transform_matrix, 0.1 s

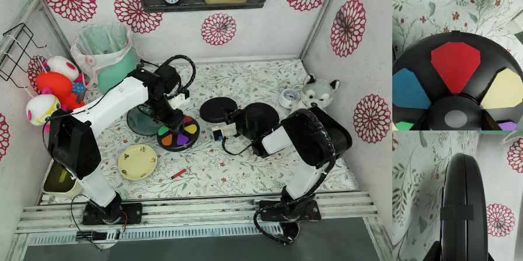R 365 -114 79, 79 51 -34, 29 19 94, 33. L 257 83 156, -2 -28 -96, -58 -78 23, 52. Camera -198 -1 832, 55 1 -84, -1 -100 -2
right matrix: -0.546 0.289 0.787 0.365 0.838 0.186 0.513 -0.114 0.002 0.939 -0.344 0.079; gripper: 0.033
left matrix: 0.813 -0.581 -0.016 0.257 -0.563 -0.780 -0.275 0.083 0.147 0.233 -0.961 0.156; gripper: 0.052

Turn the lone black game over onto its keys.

right matrix: -0.553 0.310 0.773 0.357 0.833 0.196 0.517 -0.114 0.009 0.930 -0.366 0.060; gripper: 0.000
left matrix: 0.813 -0.581 -0.018 0.257 -0.563 -0.780 -0.274 0.083 0.146 0.233 -0.961 0.156; gripper: 0.030
